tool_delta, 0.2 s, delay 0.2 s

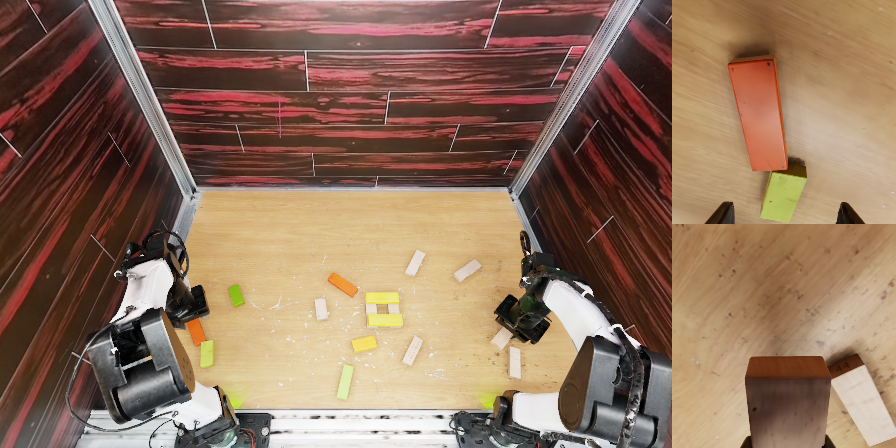R 421 814 311, 0 100 -1, 67 0 -74, 29. L -345 799 333, 1 100 -3, 90 1 43, 49. Camera 881, 0 78 62, 100 0 0

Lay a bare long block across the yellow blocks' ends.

R500500500500500500489 L512487503500503491501
